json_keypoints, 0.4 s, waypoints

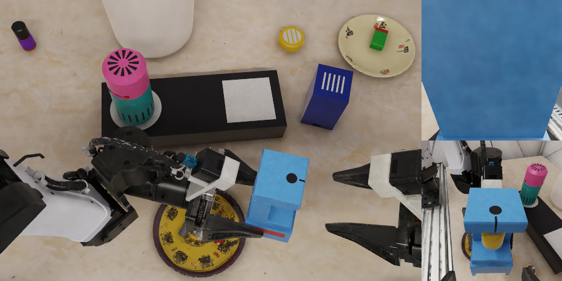R 145 -158 268, 24 88 -41, 97 -26 1, 55. L 171 -77 164, -25 -97 0, -97 25 2, 64. Camera 3 -2 745, 41 -2 -91, -1 -100 2
{"right": {"points": [116.2, -263.8, 316.7, 108.5, -148.2, 267.7, 181.3, -167.7, 268.2]}, "left": {"points": [201.4, 39.1, 164.0, 130.2, -66.3, 164.4, 211.5, -87.7, 162.6]}}

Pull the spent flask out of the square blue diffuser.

{"right": {"points": [120.7, -264.2, 311.2, 113.9, -148.5, 262.6, 185.8, -168.3, 262.6]}, "left": {"points": [201.4, 39.1, 163.9, 149.9, -71.5, 163.8, 191.9, -82.5, 162.8]}}
